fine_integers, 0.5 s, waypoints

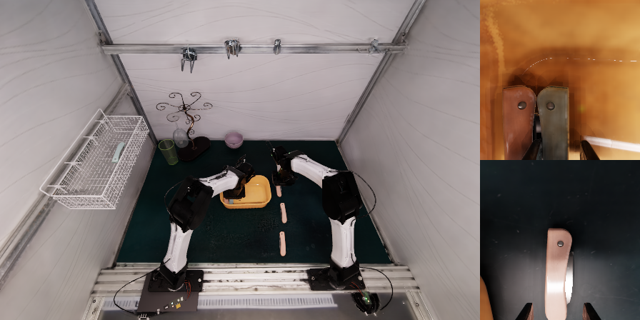R 407 -143 51, 16 0 -99, 0 -100 0, 37. L 363 100 21, 25 14 -96, 8 -99 -12, 31. Camera -124 68 879, 64 -1 -77, -1 -100 0
40708,-14256,5067,-31313,46,-2509,3740,36275,9958,2105,-29847,-947,-3899,3078

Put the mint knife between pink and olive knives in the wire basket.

40708,-14256,5068,-31305,44,-2537,3690,35738,10006,917,-30000,-973,-3588,2180
